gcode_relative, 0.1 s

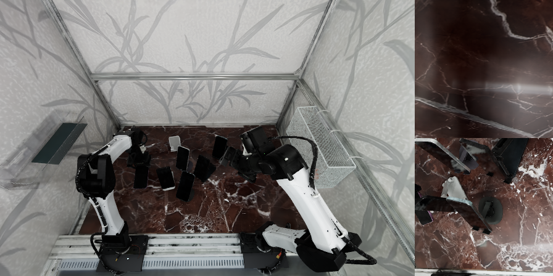R 204 -152 333, 39 42 -82, -27 -80 -54, 93. L 363 295 70, -3 0 -100, 8 -100 0, 71. Camera -123 -57 890, 64 -1 -76, -1 -100 0

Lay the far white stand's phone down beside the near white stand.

T1 G91 G1 X0.0 Y0.0 Z0.0 A0.0 B0.0 C0.0 S94.0
T2 G91 G1 X-4.2 Y-0.3 Z-11.3 A-0.1 B0.5 C0.0 S55.7
